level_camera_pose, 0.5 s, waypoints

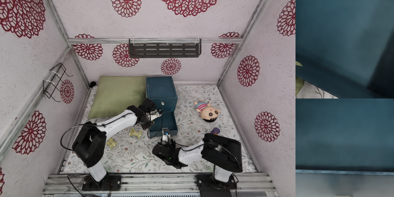R 102 839 375, -5 46 89, 100 -4 8, 14. L -2 767 445, 23 91 36, 43 24 -87, 38. Camera 885, 0 77 64, 100 1 0
R526710344495546589600496508014 L499692361523591536543524413038

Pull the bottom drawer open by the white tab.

R530709337498547588600493506036 L518692370523589540536530412035
